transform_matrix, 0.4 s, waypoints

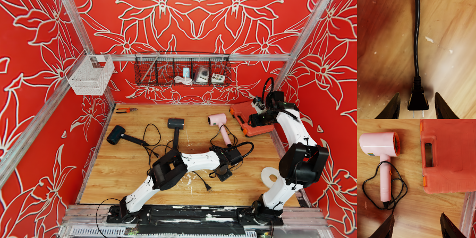R 421 -341 195, 45 9 -89, 21 -98 0, 60. L 202 -159 22, 14 -24 -96, -87 -50 0, 46. Camera -151 65 889, 65 1 -76, 1 -100 -1
right matrix: 0.869 0.207 0.449 0.421 0.185 -0.978 0.093 -0.341 0.458 0.002 -0.889 0.195; gripper: 0.060
left matrix: 0.477 -0.868 0.143 0.202 -0.834 -0.497 -0.241 -0.159 0.280 -0.004 -0.960 0.022; gripper: 0.046

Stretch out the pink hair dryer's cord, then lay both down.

right matrix: 0.867 0.207 0.453 0.421 0.185 -0.978 0.095 -0.341 0.463 0.002 -0.886 0.195; gripper: 0.061
left matrix: 0.478 -0.867 0.138 0.202 -0.835 -0.498 -0.236 -0.159 0.273 -0.003 -0.962 0.019
